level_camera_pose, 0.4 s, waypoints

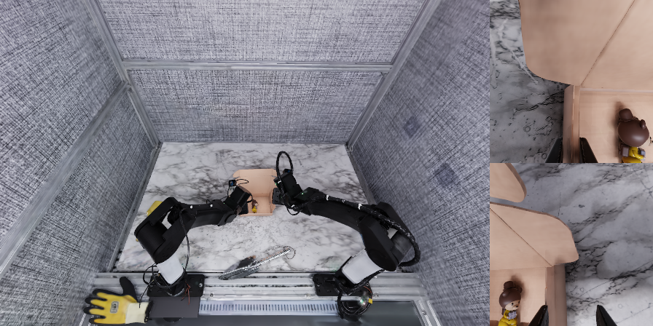R 157 792 466, -14 80 58, 98 19 -1, 38. L -20 842 450, 17 78 60, 97 -23 2, 15. Camera 881, 1 77 64, 100 -1 0
R539698367486580558598519499038 L495711362517578560597477502015

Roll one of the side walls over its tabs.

R531702366486580558598517500038 L495711362517578560597477503015
